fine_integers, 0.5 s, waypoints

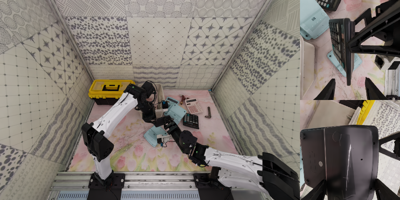R 278 -50 200, 90 40 -16, -5 46 88, 78. L 281 32 226, -10 -46 -88, -99 -7 15, 49. Camera -44 60 799, 63 0 -77, 0 -100 0
27826,-5010,20012,6364,17541,10989,7847,28080,3179,22622,19984,-18015,3325,4928

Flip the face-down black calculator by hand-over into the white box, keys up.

27820,-5017,19989,6349,17561,10992,5762,27955,1946,20216,19932,-17887,3175,5040
